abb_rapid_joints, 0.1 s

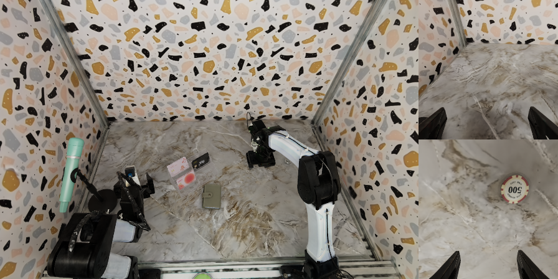R joints 18 125 100 -60 2 12, 419 -185 66, 11 -2 -99, 9 -100 3, 65. L joints -4 83 9 58 -19 -1, 338 332 114, 94 25 -25, 24 -97 -6, 92. Camera -129 60 893, 65 -3 -76, -3 -100 2
T_ROB_R: MoveAbsJ [17.5,125.0,99.9,-60.4,2.2,11.7], vmax, fine, tool0;
T_ROB_R: g_MoveTo 64.6;
T_ROB_L: MoveAbsJ [-4.0,83.3,9.0,58.0,-18.8,-1.3], vmax, fine, tool0;
T_ROB_L: g_MoveTo 91.8;

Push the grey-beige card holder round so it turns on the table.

T_ROB_R: MoveAbsJ [27.1,112.9,83.4,-48.2,6.3,24.9], vmax, fine, tool0;
T_ROB_R: g_MoveTo 78.1;
